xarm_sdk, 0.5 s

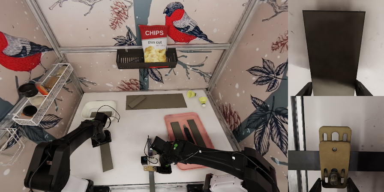R 109 -53 60, -8 30 -95, 100 0 -8, 32. L 262 271 35, 8 4 -100, 32 -95 -1, 56. Camera -62 18 811, 68 -1 -73, -2 -100 -1
right.set_servo_cartesian([108.7, -53.4, 60.3, -175.2, -17.6, 88.7])
right.set_gripper_position(308)
left.set_servo_cartesian([262.3, 271.0, 34.9, -179.3, -5.2, 18.7])
left.set_gripper_position(533)

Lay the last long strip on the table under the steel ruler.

right.set_servo_cartesian([108.7, -53.3, 60.4, -175.2, -17.6, 88.7])
right.set_gripper_position(173)
left.set_servo_cartesian([301.2, 122.9, 63.0, -180.0, -5.7, 7.3])
left.set_gripper_position(416)
